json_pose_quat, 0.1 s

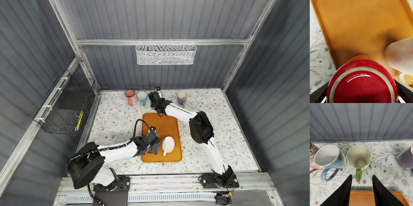R 529 33 126, 81 2 -59, -1 -100 -5, 42. L 214 90 52, 44 -18 -88, -37 -93 0, 86. Camera -124 61 901, 63 -1 -78, -2 -100 -1
{"right": {"position": [0.529, 0.033, 0.126], "rotation": [0.019, -0.891, 0.014, -0.453], "gripper": 0.042}, "left": {"position": [0.214, 0.090, 0.052], "rotation": [0.048, 0.952, -0.180, 0.242], "gripper": 0.086}}

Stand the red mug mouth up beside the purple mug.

{"right": {"position": [0.494, 0.015, 0.127], "rotation": [0.066, -0.893, 0.054, -0.442], "gripper": 0.050}, "left": {"position": [0.217, 0.087, 0.073], "rotation": [0.050, 0.953, -0.179, 0.240], "gripper": 0.046}}
